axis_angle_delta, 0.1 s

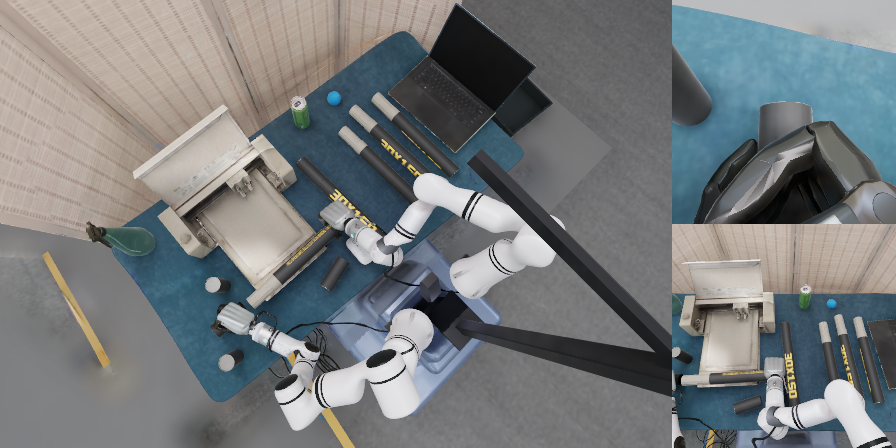R 368 65 68, -16 52 -84, 99 3 -16, 48, tips -26 93 121, -37 132 139, -36 83 85, -46 84 66, -63 80 59. L 357 525 61, 16 53 -83, 98 2 20, 48, tips 7 91 121, 21 131 144, 23 80 81, 36 84 68, 53 80 60. Camera 188 199 1258, 15 -13 -98, -65 -76 0

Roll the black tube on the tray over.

right position: 0.0 0.0 -0.2; rotation: -0.23 -0.97 0.02 5.6; gripper: 2.4; index: 0.0 0.0 0.0
left position: 0.0 0.0 0.0; rotation: -0.87 0.20 0.45 0.1; gripper: 2.4; thumb: 0.0 0.0 0.0; index: 0.0 0.0 0.0
